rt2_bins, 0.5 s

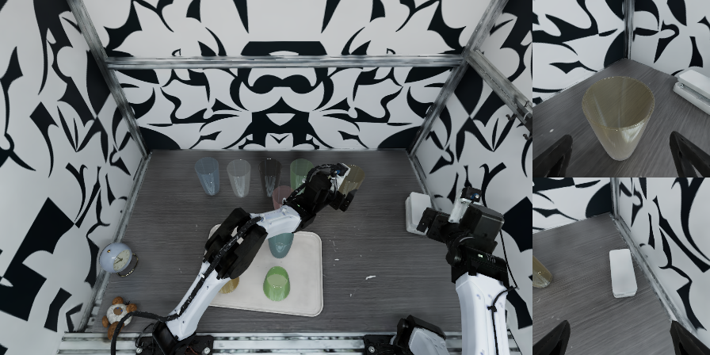R 272 -421 228, 76 -32 -57, -38 -92 0, 89. L 466 -198 136, 66 -71 -24, -74 -68 0, 90. Camera -118 66 894, 63 -1 -78, 0 -100 0

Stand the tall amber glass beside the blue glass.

0 128 128 128 128 128 128 0 147 111 116 128 128 128 1
